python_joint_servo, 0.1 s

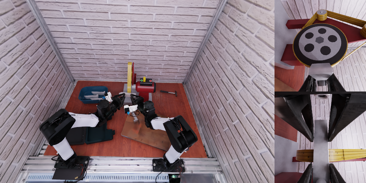R joints 29 94 37 57 -10 -88, 391 -55 208, 78 63 -2, 4 -2 100, 27. L joints -39 99 44 55 -5 -87, 393 8 209, 83 -55 -2, -1 -5 100, 27. Camera -132 -80 887, 65 -1 -76, 2 -100 3
right.servo_j([0.506, 1.632, 0.642, 0.989, -0.179, -1.535])
right.gripper.move(0.027)
left.servo_j([-0.673, 1.732, 0.764, 0.952, -0.089, -1.514])
left.gripper.move(0.027)

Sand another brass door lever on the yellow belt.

right.servo_j([0.509, 1.629, 0.642, 0.982, -0.171, -1.533])
right.gripper.move(0.000)
left.servo_j([-0.672, 1.728, 0.762, 0.946, -0.090, -1.514])
left.gripper.move(0.025)
